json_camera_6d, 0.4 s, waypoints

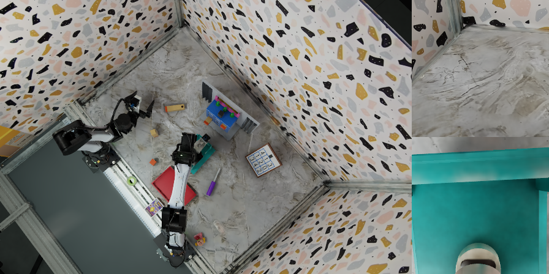R -51 71 1419, 21 -6 98, 71 70 -11, 22. L -306 -194 1435, 45 -84 31, 88 47 0, 93. Camera 1508, 0 -16 -99
{"right": {"position": [-0.051, 0.071, 1.419], "rotation": [0.678, -0.711, -0.187, 0.705, 0.701, -0.107], "gripper": 0.022}, "left": {"position": [-0.306, -0.194, 1.435], "rotation": [0.145, -0.277, -0.950, 0.882, 0.471, -0.003], "gripper": 0.093}}

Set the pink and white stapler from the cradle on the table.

{"right": {"position": [-0.049, 0.083, 1.384], "rotation": [0.675, -0.716, -0.178, 0.710, 0.696, -0.108], "gripper": 0.000}, "left": {"position": [-0.306, -0.194, 1.435], "rotation": [0.145, -0.277, -0.950, 0.882, 0.471, -0.003], "gripper": 0.093}}
